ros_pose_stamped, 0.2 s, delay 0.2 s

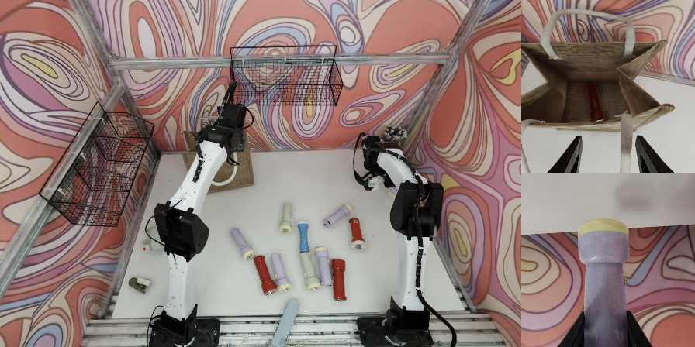R 470 -457 127, 2 -82 -58, 100 -2 6, 36. L 536 190 270, 68 18 -71, 23 -97 -2, 52. Camera -94 65 882, 63 1 -78, -1 -100 -2
right_pose: {position: {x: 0.4701, y: -0.4569, z: 0.1270}, orientation: {x: 0.642, y: 0.612, z: -0.309, w: 0.342}}
right_gripper: {position: 0.0357}
left_pose: {position: {x: 0.5357, y: 0.1901, z: 0.2699}, orientation: {x: -0.919, y: -0.105, z: -0.375, w: 0.054}}
left_gripper: {position: 0.0517}

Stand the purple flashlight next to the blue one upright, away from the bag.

right_pose: {position: {x: 0.4660, y: -0.4688, z: 0.1252}, orientation: {x: 0.619, y: 0.614, z: -0.345, w: 0.347}}
right_gripper: {position: 0.0000}
left_pose: {position: {x: 0.5356, y: 0.1899, z: 0.2697}, orientation: {x: -0.919, y: -0.106, z: -0.375, w: 0.053}}
left_gripper: {position: 0.0522}
